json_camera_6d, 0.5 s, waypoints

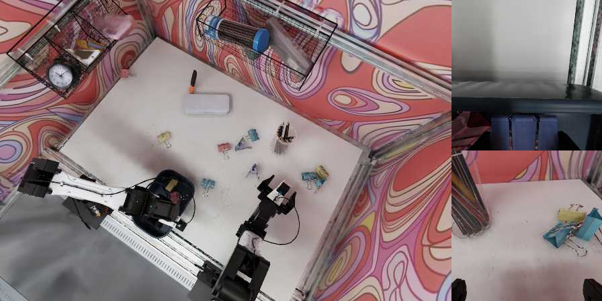R 215 137 969, 60 -59 54, 77 61 -20, 94. L -220 239 962, 17 38 91, -51 82 -25, 49. Camera 1037, 0 -30 -95
{"right": {"position": [0.215, 0.137, 0.969], "rotation": [0.212, -0.539, -0.815, 0.771, 0.605, -0.200], "gripper": 0.094}, "left": {"position": [-0.220, 0.239, 0.962], "rotation": [0.846, 0.419, -0.330, -0.507, 0.823, -0.254], "gripper": 0.049}}

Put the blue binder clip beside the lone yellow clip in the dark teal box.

{"right": {"position": [0.215, 0.137, 0.969], "rotation": [0.212, -0.538, -0.815, 0.771, 0.605, -0.199], "gripper": 0.094}, "left": {"position": [-0.216, 0.249, 0.981], "rotation": [0.830, 0.431, -0.355, -0.530, 0.808, -0.257], "gripper": 0.006}}
